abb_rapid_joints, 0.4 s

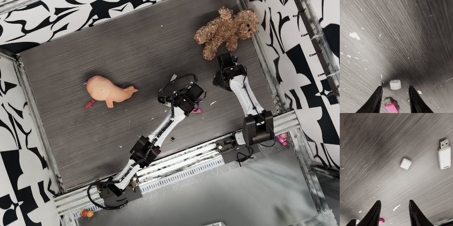R joints -5 95 65 -60 0 37, 284 -326 66, 1 0 -100, -67 -75 -1, 42. L joints -59 142 124 -67 0 -115, 247 -123 21, 2 -5 -100, 83 -56 5, 41. Camera 172 -28 1389, 5 -1 -100, -34 -94 0
T_ROB_R: MoveAbsJ [-4.9,94.7,64.8,-59.6,-0.3,37.4], vmax, fine, tool0;
T_ROB_R: g_MoveTo 41.5;
T_ROB_L: MoveAbsJ [-58.9,142.2,124.3,-66.9,-0.1,-114.8], vmax, fine, tool0;
T_ROB_L: g_MoveTo 40.9;

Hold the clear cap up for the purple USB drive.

T_ROB_R: MoveAbsJ [-2.1,93.3,64.8,-61.7,-0.1,24.0], vmax, fine, tool0;
T_ROB_R: g_MoveTo 41.3;
T_ROB_L: MoveAbsJ [-58.9,143.2,123.7,-66.0,0.0,-113.9], vmax, fine, tool0;
T_ROB_L: g_MoveTo 41.3;
